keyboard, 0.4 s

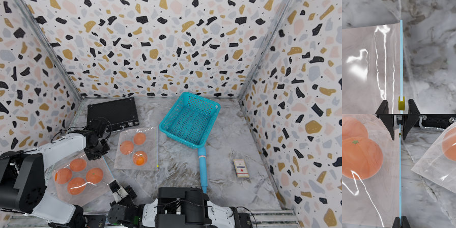R -232 765 199, -58 32 75, 79 0 61, 1. L -353 758 355, -17 97 19, 80 2 60, 19. Camera 792, 2 77 64, 100 -2 0

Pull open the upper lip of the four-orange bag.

R> x1 L> d9 r4 s15 i3 j2 x1
